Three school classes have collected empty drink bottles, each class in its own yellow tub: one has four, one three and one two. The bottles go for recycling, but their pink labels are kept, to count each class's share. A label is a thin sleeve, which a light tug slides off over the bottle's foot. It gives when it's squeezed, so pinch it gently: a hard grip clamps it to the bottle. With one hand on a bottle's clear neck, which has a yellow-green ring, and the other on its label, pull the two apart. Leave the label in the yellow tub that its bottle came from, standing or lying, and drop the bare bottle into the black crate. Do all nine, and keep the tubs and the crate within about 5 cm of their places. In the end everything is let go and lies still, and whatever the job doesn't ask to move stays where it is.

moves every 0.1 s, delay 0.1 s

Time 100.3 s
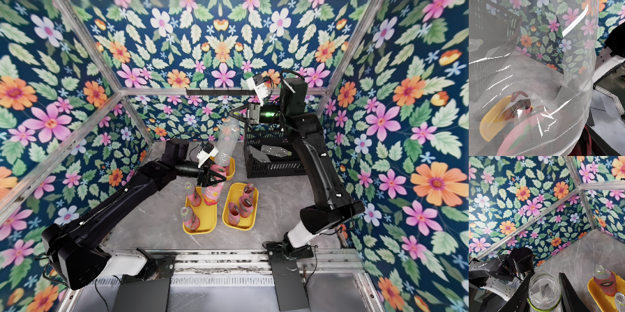C552 R502575359403510522523553581028 L495625329594534502517457411062

L501503500
L501502500
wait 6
R506497500507501500490 L500501502504492502500
R511495501513502500490 L500501504508485504500
R521495503521504499490 L499498497512478504500
R528493503527505499490 L500486489517475502500
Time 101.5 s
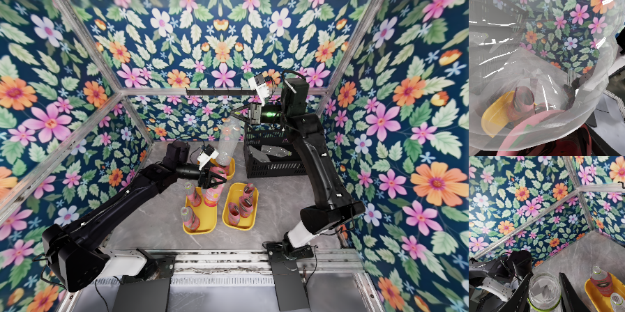C552 R503575360403509523524550583028 L494630328592538507525456414062

R535493506531507499490 L496476486521472499500
R536494509532508498490 L493470490523469497500
R535497512532508498490 L489472495523467496500
R534498515532508497490 L486475498522466495500
R534501517532509497490 L481478501522465494500
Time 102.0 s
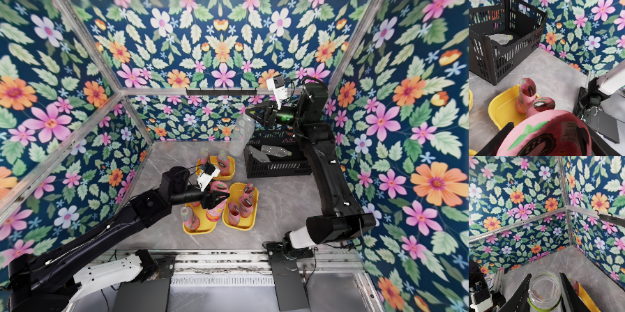C552 R517574363405501532531523592028 L495632316584541535548472417062

R533501517532509496490 L476477502523465493500
R532504518532509496490 L471478504524465492500
R531504518533510496490 L467478505524464491500
R529509521533510496490 L463482506524465491500
R528513523533511496490 L460485506524467491500
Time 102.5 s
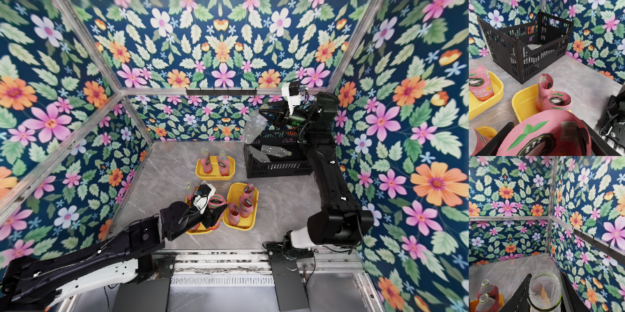C552 R529577369408493539539491591028 L490638308569534565571491430062

R526520528532511496490 L459491506523470492500
R525528532530512496490 L461496505523472494500
R519522526522510498490 L470487506518478493500
R517524525520510499490 L478486506515483494500
R517524525520511499490 L484488506513486495500
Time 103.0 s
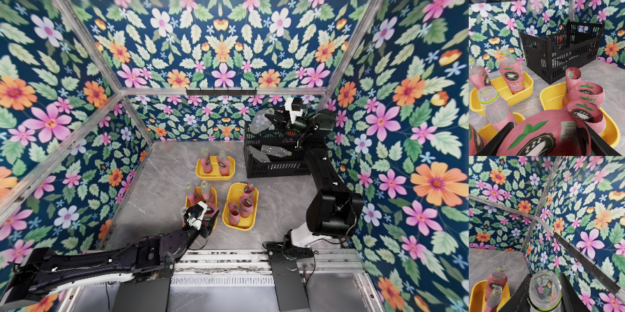C552 R537586377410485541544460581028 L481647307550519584585507448062

R517526526518511500490 L488495503511489497500
R518533531510512502490 L492502501509492499500
R517536532505511503490 L495499501507493497500
R516536531502511504490 L498500500506495496500
R514526526501510504490 L499506500505496496500
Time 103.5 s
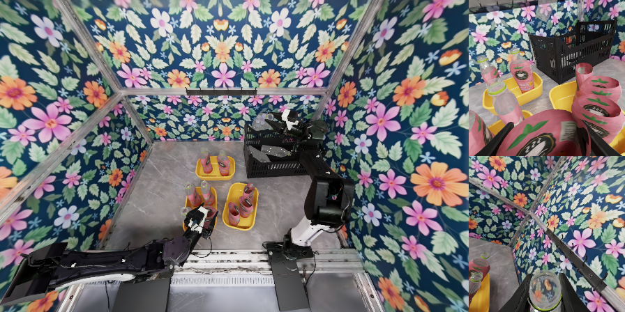C552 R539597383411482542545446572028 L479654307544514589587516454062

R513516520500509505490 L499509500504496495500
R511507514500509505490 L499508500503496495500
R511504512500508505490 L499500500503496493500
R511506513498508505490 L499495501503496492500
R511507513498508505490 L499495501503497493500
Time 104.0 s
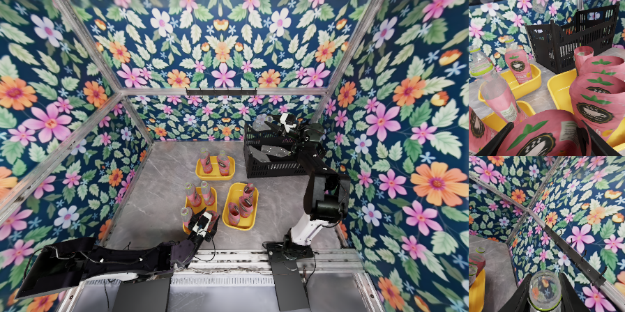C552 R540601386412481543546445570028 L480664306543515589587520454062

R510507512497507504490 L499495501503497494500
R507505510498505503490 L499494500502497494500
R504502507499503502490 L499494500502497494500
R502502504 L499494500502497495500
R501501502 L499496500502497496500
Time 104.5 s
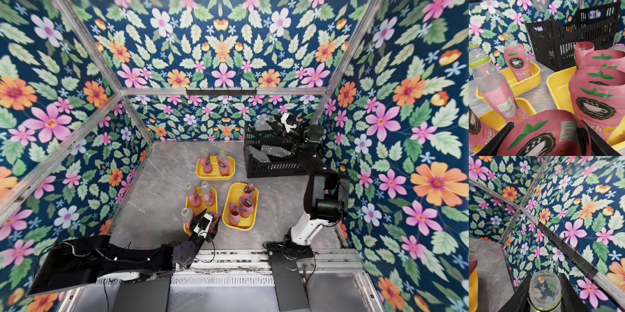C552 R542602389415478549552447567028 L480667306543515589587520455062

L499495500502497496500
L499492501502497495500
L498490501502497495500
L498489501502497495500
L498489501502498495500
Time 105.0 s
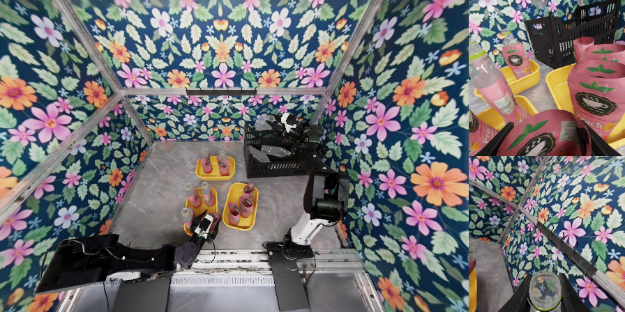C552 R543602389416478549553448567028 L480669306543515589587521455062

L498489501502497495500
L498489501502497495500
L498490501502498496500
L499492501502498497500
L499494501
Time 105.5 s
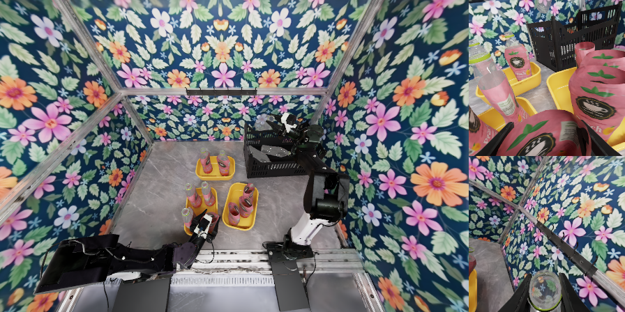C552 R543602389416478549553448567028 L480668306542513590588518456062

L499497500
L500499500
hold
hold
hold
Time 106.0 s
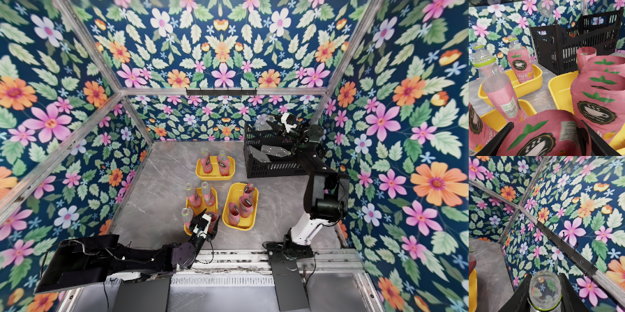C552 R543602389416478549553448567028 L480666306541511590589517457062

R499500499500500500527 L500501500499500501517
R499500499500500500527 L501501500499500501517
R499499500500500500524 L500501500499500501511
R499499500
R499500500
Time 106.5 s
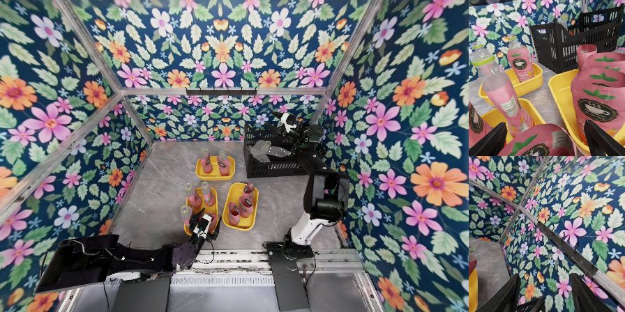C552 R543602389416478549553448567054 L480667306541512590589519457078

L501498500
R495508497496505501500 L495500496500498502500
R491516495492509501500 L489501492499497505500
R485522486488512502500 L487496487500497506500
R478518478489512501500 L485493486500497506500
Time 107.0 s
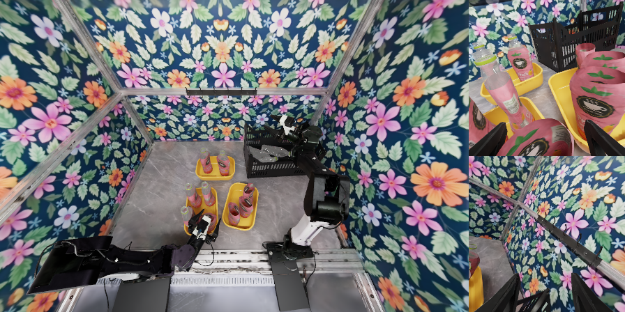C552 R542608388418482554556454569054 L479666304541513590588519457078

R477516476490512500500 L486494487501497506500
R479518476490512500500 L490491489501498507508
R480522477489513500500 L494488491502500507508
R479525476488512500500 L497484491502502506500
R487516484492510500500 L497491494502501506500
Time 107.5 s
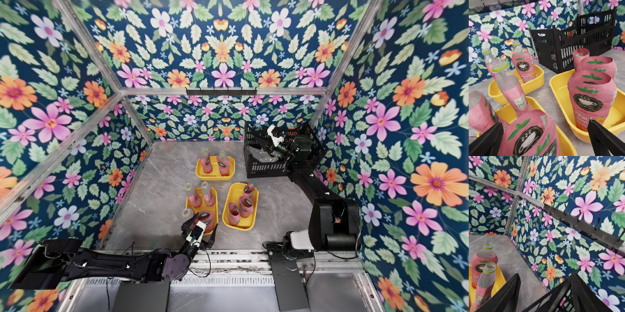C552 R531616377424491564563466569054 L476660298542512590587521456085

R488515484493510499500 L501487498501503507500
R486518482492510499500 L504482502500504508500
R480522474490509499500 L507473503500506507500
R478520471490509500500 L509467505499508507500
R480519473491511500500 L509468507498509509500
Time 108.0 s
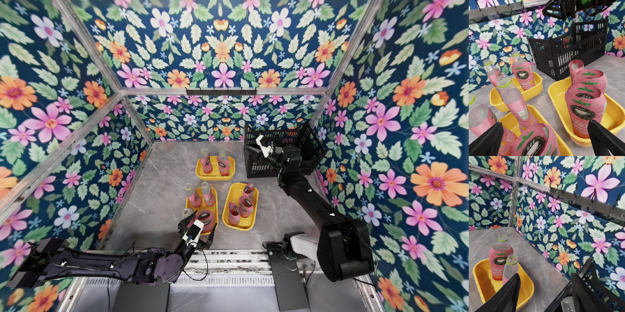C552 R522624368430502571568475568054 L477650297546512588585521452085

R481521475490511500500 L509468508498510509500
R482522477489511500500 L509468509497511508500
R483521478489512501500 L509470510497511508500
R482520478490512502500 L509469510496512507500
R482519477490512502500 L509467511496513506500
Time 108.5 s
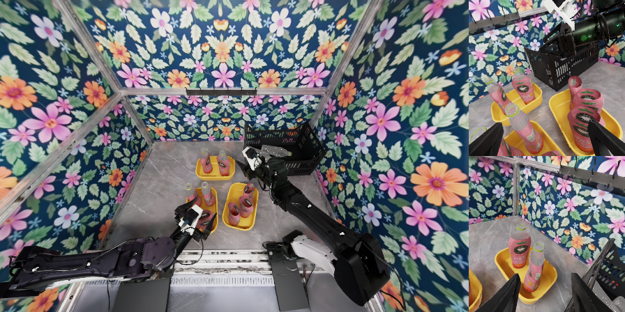C552 R511634356435515575573482566054 L478633302551516584581521446085

R482517478490512502500 L508466511495513506500
R482515479491512503500 L509467511495514506500
R481514479491512503500 L509469511495514506500
R480514479491512503500 L508471512495515505500
R478515480490512502500 L508473512495515505500
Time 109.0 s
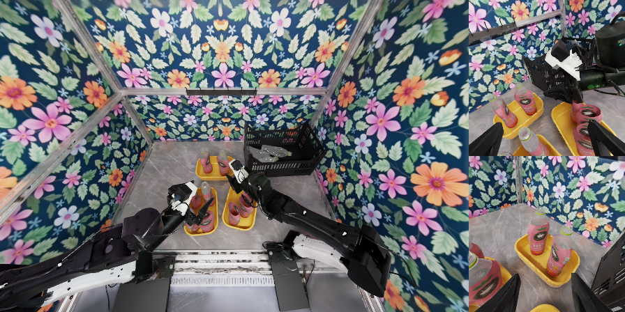C552 R499643344441527576577490563054 L477615310558521579577519439085

R486506488493510503500 L509483506496514504500
R484496488495510504500 L509483506496514504500
R479490485495509505500 L506480508497514503500
R470491478494508504500 L504472514497513502500
R477492483495507504500 L504476509498512500500
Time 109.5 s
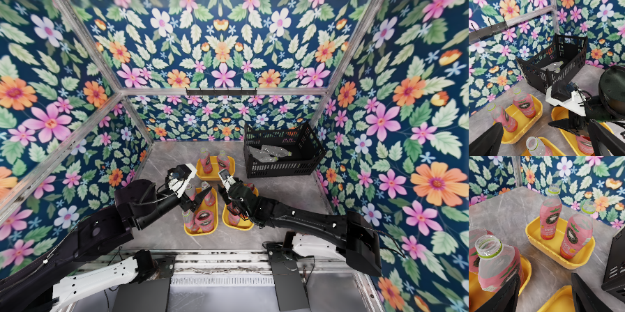C552 R490650335448539576581493559054 L477607317563528572570518431085

R478489486496506504500 L505479508498513501500
R476485485497503505500 L503482510497514501500
R466480480498500505500 L501478516497513501500
R472481483499499506500 L503481511498512500500
R485485492500501505500 L501482512498516501500
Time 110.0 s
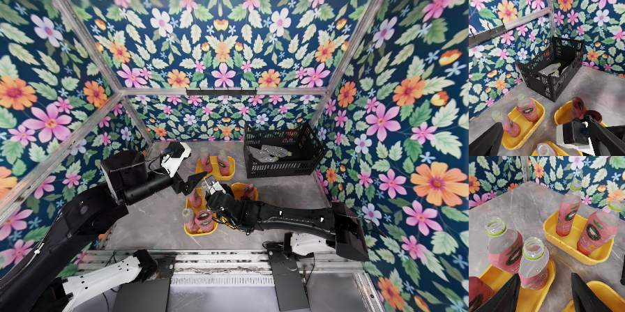C552 R478649326448544573581496559054 L474598324568532566565515426085

R496489499500502505500 L497482518498518501500
R498489501501503504500 L496483519498516501500
R496488501501502505500 L496490519499519501500
R496487501501502505500 L495495518498521501500
R495486500501501505500 L493496519499520500500
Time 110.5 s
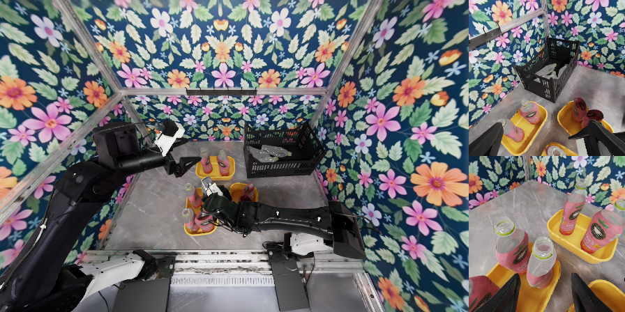C552 R477649325449545573581496558054 L470592335574536556556512418085

R495488500502501505500 L491503521500518500500
R497492500501500503500 L491511519500518500500
R498496500 L487513523500516500500
R498496501 L489510519501513499500
R498496501 L491516516501513498500
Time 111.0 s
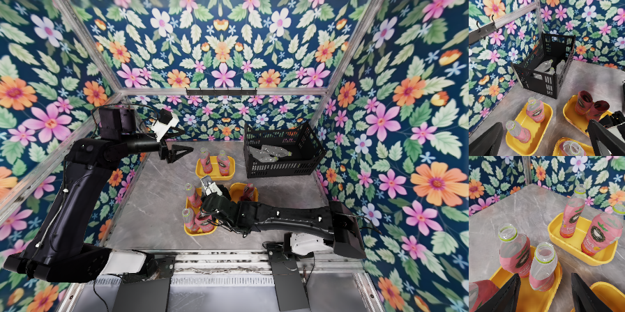C552 R476647325449544574582498558054 L463595347580539546546510412085

R498496500 L491521512501513498500
R499497500 L489523514501512498500
R499498500 L490526516499511498500
L495521509499509498500
L498518505499508497500
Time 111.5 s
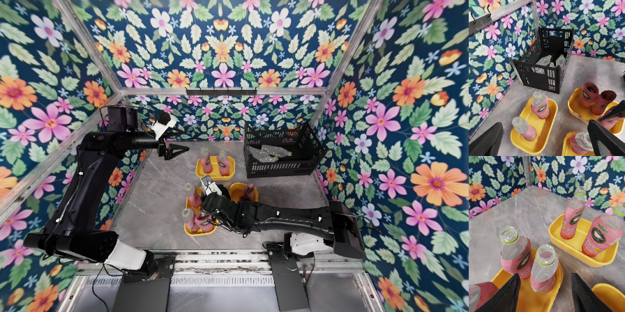C552 R476646325448543574582499558054 L457603354582541539539510408085

L498515501499508497500
L497516502499507497500
L496516504498507497500
L497517504497506496500
L498516503497506496500
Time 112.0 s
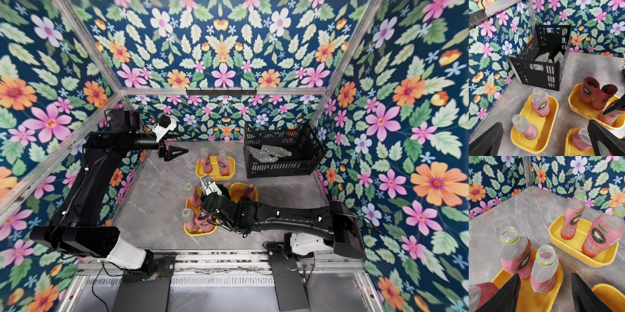C552 R476646325448542574582499558054 L456607356584541536535510407085

L498515502498506496500
L498514502498506496500
L498514503497505496500
L499513502497505496500
L500510501497504496500
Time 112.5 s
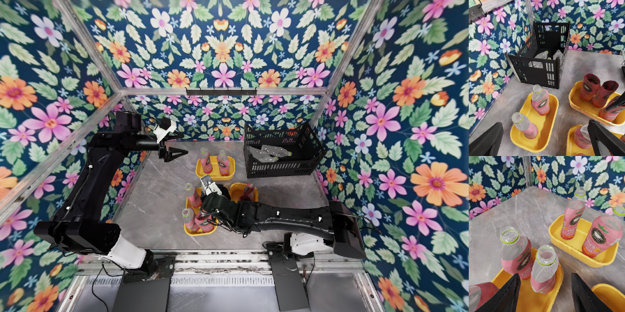C552 R476646325448542574582499558054 L454610357584541535533510406085

L501508500497504496500
L500507500497504496500
L500507500497504496500
L500507500497504496500
L501506500498503496500
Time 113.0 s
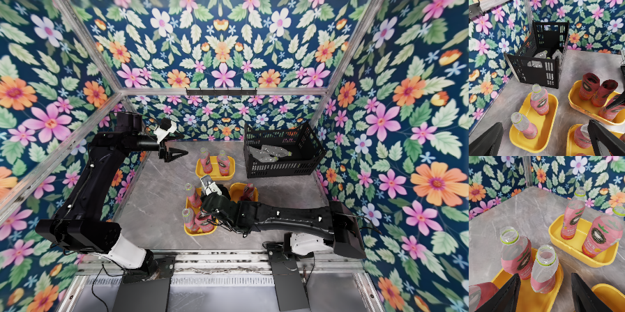C552 R476646325448542574582499558054 L454611357585541533532509406085

L501504499498502497500
L501500498
L501496500
L500497501
L500498501
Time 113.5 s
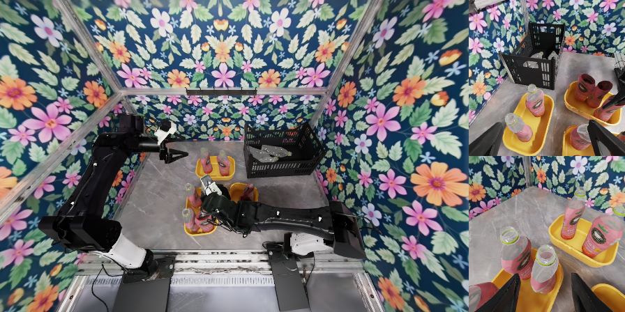C552 R476646325448542574582499558054 L455613357587539530530505405085

L500498501
L500498501
hold
hold
hold
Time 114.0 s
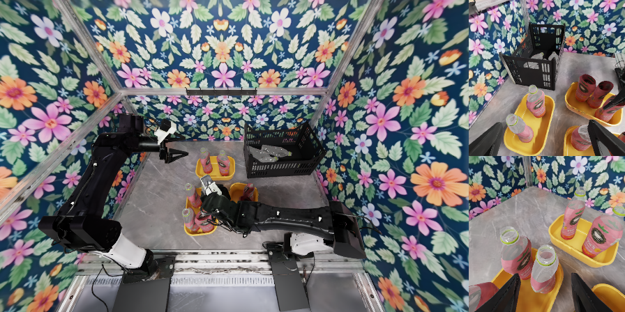C552 R476646325448542574582499558054 L455613357587539530530506405085

R491504508501499502500 L504505499500500499500
R481508516502498504500 L507510499499499498500
R476517524501498503500 L507509498
R477523529501499501500 L505500497
R484518524501500500500 L504490496503500499500
R488510518 L504490495503501500500
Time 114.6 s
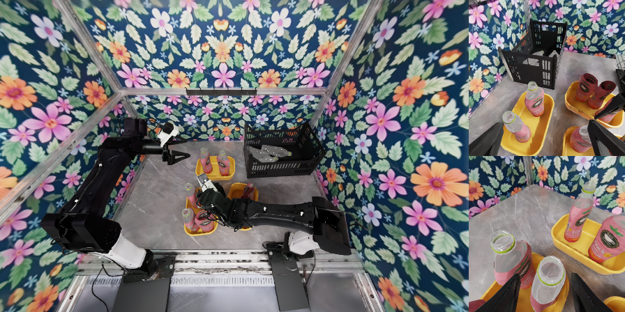C552 R470653331448543573581500558054 L455618359587538530532502405085

R491503513501500501500 L504493494
R493502512 L503493494
R496502509501500500460 L503493494
R499504506501500500460 L502494495
R500503504501500500464 L501496497
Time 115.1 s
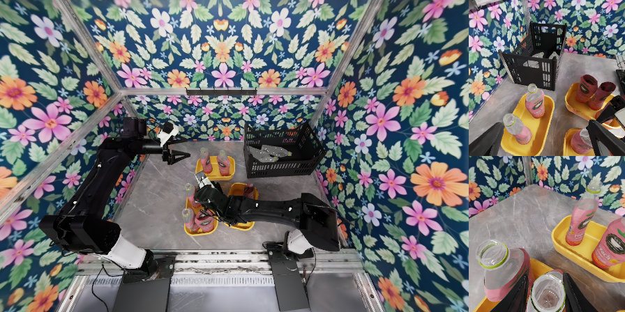C552 R467655335447543573581500558032 L456616358588537531531504405085

R500503503501500500473
R501504503501500499474
R501504503501500499474
R502504502
R502504501
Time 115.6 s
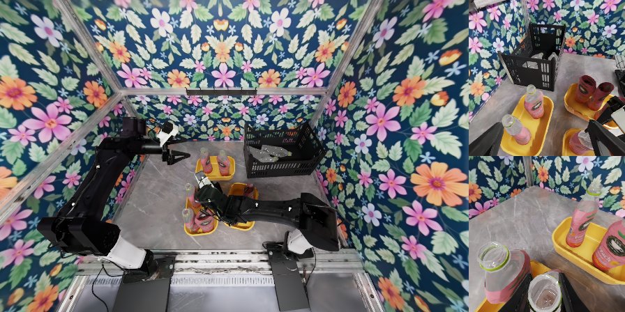C552 R466655336447542574581500559028 L456615357588537530531504405085

R502503499499501497490
R503502497498501495490
R502490496497501494490 L500502501
R501476495497501493490 L500502501
R501462496498501495490
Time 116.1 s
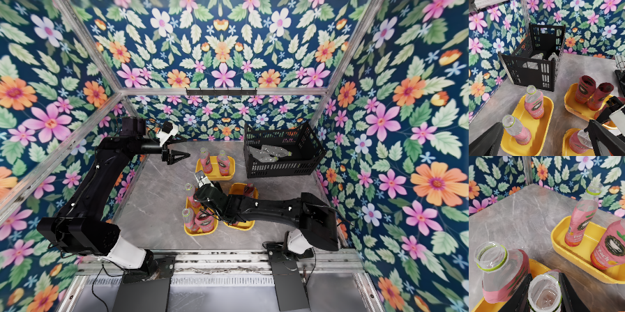C552 R466654336448543573581498559028 L456615357588537530531504405085

R503457496499501497490 L500502501
R506465494499500497490
R505463493499498498490 L500502501
R503458491500495500490
R502455491501488503490
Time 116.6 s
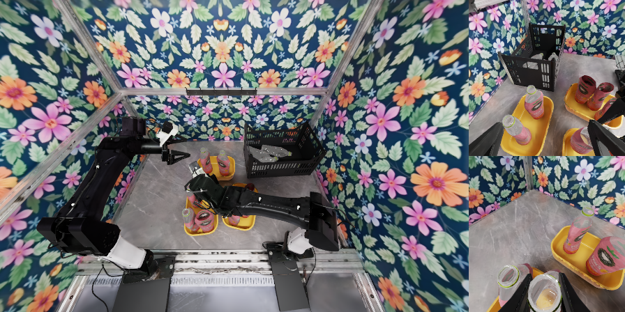C552 R464641337448545573581497559028 L456615357588537530531504405085

R503456491503482506490
R509459495503477507490
R513460499504475509490
R514464501505472511490
R512467500505470512490
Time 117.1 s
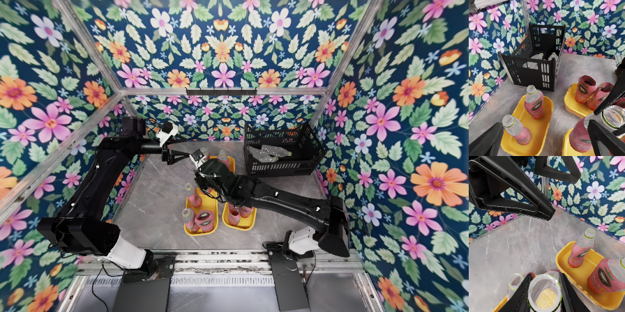C552 R467627339432538563568502573028 L456615357588537530531504405085

R508469501505468513490
R505467501505467515490
R501467501505466515490
R497468501505465515490
R491470506504466513490
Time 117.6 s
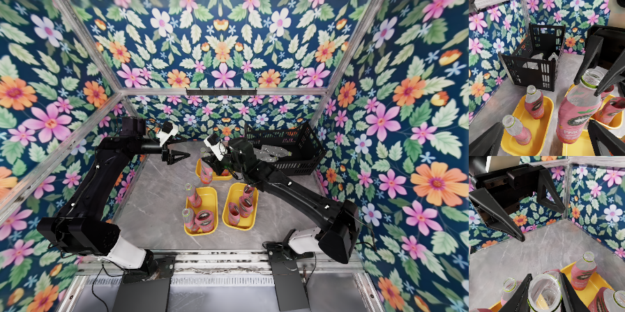C552 R474618348412525541544508589028 L456615357588537530531505405085

R490467510504467513490
R489466512504471512490 L510503509501498500500
R490468513503474510490 L520505518503496499500
R491474511503481507490 L531510520502496499500
R493481509502487505490 L535513521501496499500
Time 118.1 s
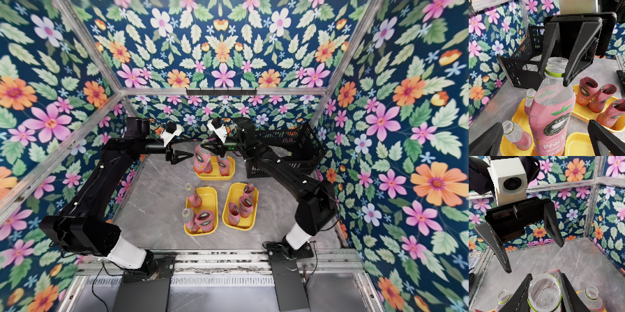C552 R471611361402512515516510598028 L461617358588536530530506405085

R496487503501491503490 L526509519501495500500
R498490497500494502490 L520511516499496500500
R499492495499496501490 L517512511498497501500
R500493495499497501490 L511509507498498501495
R500493495 L505507506498498501495
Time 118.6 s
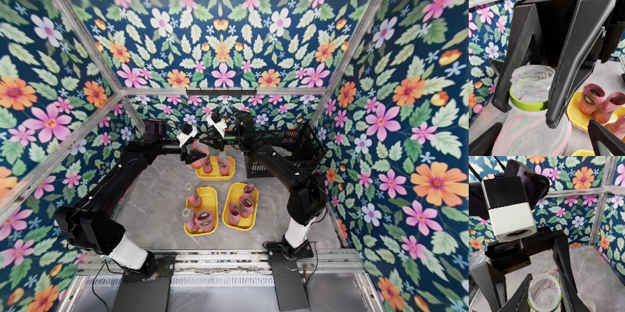C552 R469608363401508507508508599028 L473621361589536529529505404084

R500493496 L499504505499497500492
R500493497 L497502504499497500492
R500494498 L497502504499497500492
R500496499 L497501503499497500492
L497501502498498500492
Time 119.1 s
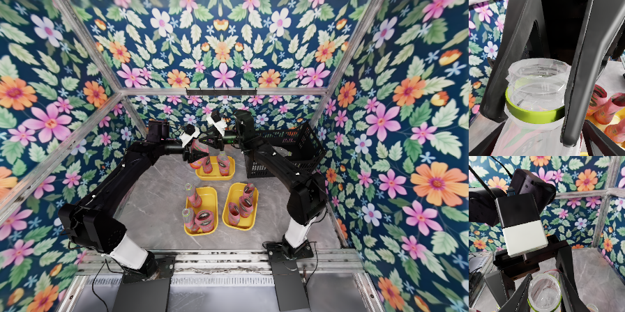C552 R469607362400507505505508600028 L473622362588536530530506405072

L497501501498498500492
L498500500499499500492
L498500499499500500492
R502500502499501499490 L498502499500500500492
R503499501498501498490 L497503499501500500492
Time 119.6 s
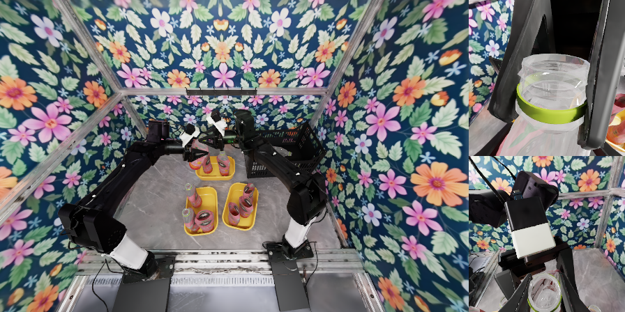C552 R469606362400507503504509599028 L473622363588537530531505405062

R505494502498501498490 L496510499502501500495
R507487502 L493514500502500501506
R510478502 L489519500
R512470501 L486523501502498502500
R515464501503501502490 L484528502502498503500
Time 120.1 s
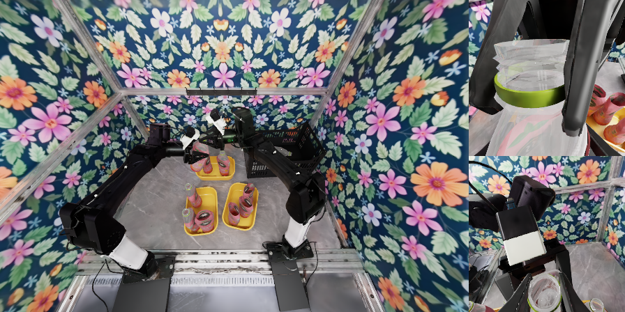C552 R470606362401511503505514599028 L473626362589535528529503404062

R514468500 L487524500504499502500
R513470499 L488521498504500502500
R511472499 L488519497504500502500
R507480497503498501490 L491516497
R505485497503498501490 L493514496
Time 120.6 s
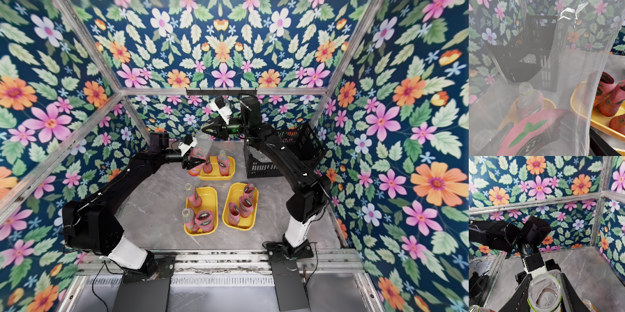C552 R475594364401510507508513599028 L468637362588536530531504405062

R503490497502497501490 L495511496501500501500
R503490497502497501490 L495509497
R502488497503497501490 L496507496
R500492494502496501490 L497501498503501501500
R500495494501496500490 L497498499505501500500
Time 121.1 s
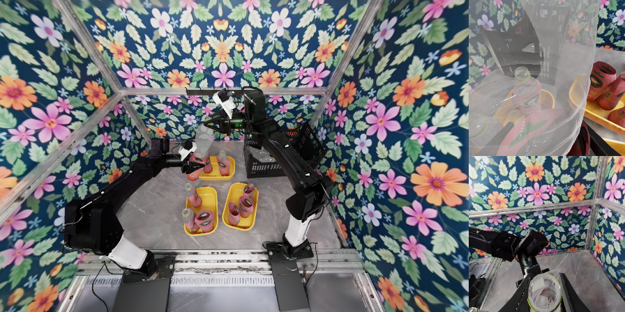C552 R477588366401508509510510599028 L466644361588538530532500405062

R499499494499496499490 L496499499505501500500
R500497495499496499490 L496501499504501500500
R499499494499496500490 L497499499504501500500
R499502494498496500490 L499495499505502500500
R498505494498495499490 L500494499505502500500
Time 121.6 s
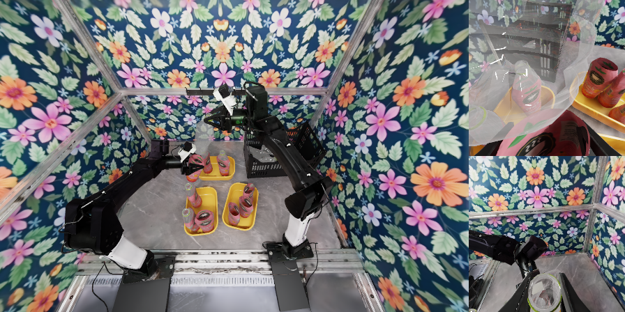C552 R478585366401507509510508599028 L465646361587539530533500405062

R498505494498495499490 L500494499505502500500
R497505493498495499490 L500493499505502500500
R497505493498495500490 L500494499505502500500
R498505494498496500490 L500494499504502500500
R498505496498497500490 L500494499503501499500
